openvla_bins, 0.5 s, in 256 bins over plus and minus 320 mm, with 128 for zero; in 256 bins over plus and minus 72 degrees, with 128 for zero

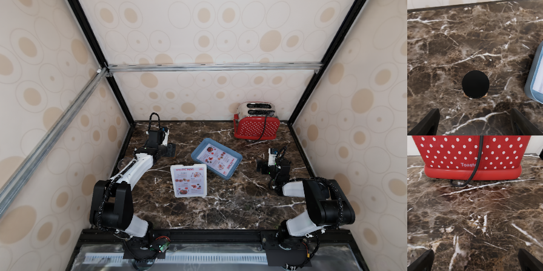R 355 143 952, 0 -37 93, 100 0 0, 93. L -199 67 915, 9 -4 99, 99 11 -9, 77. Camera 884, 0 -64 -76

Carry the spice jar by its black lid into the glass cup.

128 128 128 128 128 128 255 130 128 147 128 128 127 206
